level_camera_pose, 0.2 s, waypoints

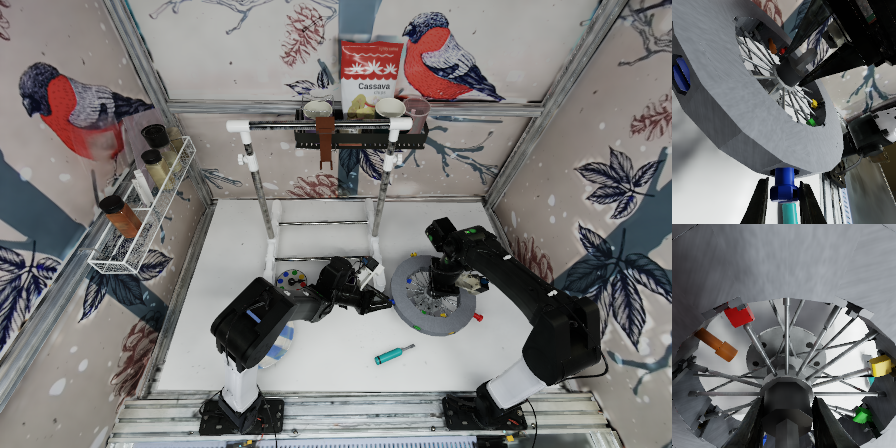R 294 762 384, -2 100 2, -14 1 -99, 32. L 155 782 352, 95 30 -6, 17 -70 -69, 18. Camera 894, 1 77 63, 100 -1 0
R573690346498600502486501401032 L539696338595530494517430431018

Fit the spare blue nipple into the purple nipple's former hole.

R573690346498600502486501401000 L539696338595530494518430431034
